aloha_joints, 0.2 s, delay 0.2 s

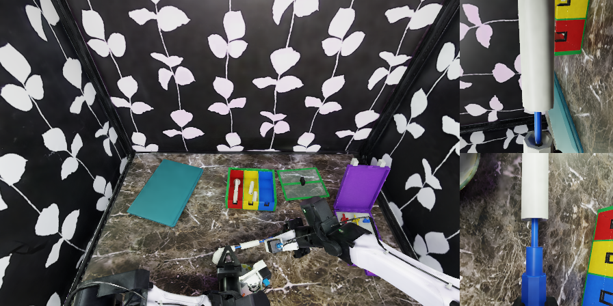R joints 31 76 45 -22 -24 -75, 255 -77 125, 27 62 -73, 85 20 49, 14. L joints -80 90 31 7 -79 40, 210 76 129, 98 7 -16, -17 1 -99, 17. Camera -60 57 836, 70 2 -72, 2 -100 -1
[-1.393, 1.571, 0.545, 0.127, -1.378, 0.705, 0.18, 0.537, 1.333, 0.785, -0.384, -0.414, -1.305, 0.15]

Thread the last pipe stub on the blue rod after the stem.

[-1.395, 1.569, 0.547, 0.166, -1.357, 0.720, 0.00, 0.537, 1.332, 0.785, -0.377, -0.424, -1.306, 0.00]
